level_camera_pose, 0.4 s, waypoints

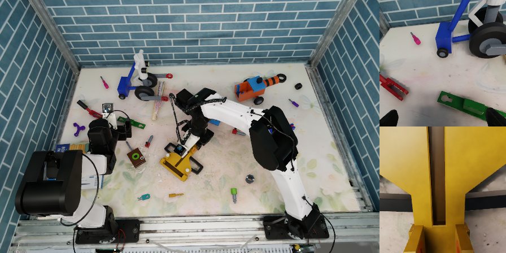R 10 800 395, -11 98 -14, -78 0 62, 34. L -297 753 482, -9 40 91, 99 11 5, 92. Camera 833, -1 86 51, 100 1 0
R502700349489598486422500562034 L426688370491540591599511505092

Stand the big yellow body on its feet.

R502702349489598487422499562020
